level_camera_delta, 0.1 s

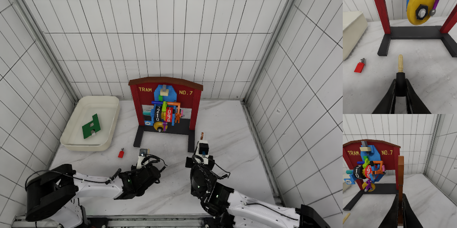R 116 633 370, 11 1 99, 99 1 -11, 6. L -121 814 381, 4 51 86, 100 3 -6, 17. Camera 880, 0 76 64, 100 0 0

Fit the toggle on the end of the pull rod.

R500500500500500500494 L509474500503532498483
